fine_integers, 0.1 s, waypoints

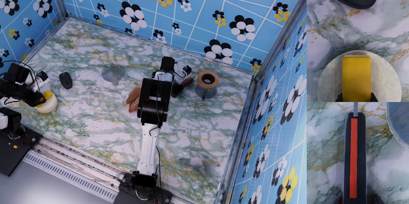R 495 -252 14, 47 -26 -85, -47 -88 1, 33. L 171 292 53, 40 -8 -91, -21 -98 0, 29. Camera -190 -422 1011, 49 21 -85, 40 -92 0
49455,-25230,1433,28040,-6887,8062,3255,17072,29208,5270,30155,-3185,6460,2903

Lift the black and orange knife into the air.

49705,-25043,1604,28110,-6922,8136,306,17080,29227,5350,30023,-3217,6417,2265
